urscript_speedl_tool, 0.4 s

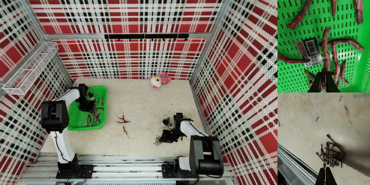R 146 840 296, -56 82 -5, 82 57 7, 2. L -363 839 519, 16 99 2, 99 -16 -2, 7. Camera 878, 0 77 64, 100 0 0

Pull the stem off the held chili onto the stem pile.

speedl(in_tool([0.000, 0.000, 0.000, 0.00, 0.00, 0.00]), a=5) # right
rq_move(178) # right
speedl(in_tool([0.002, -0.001, 0.000, 0.01, 0.01, 0.00]), a=5) # left
rq_move(197) # left
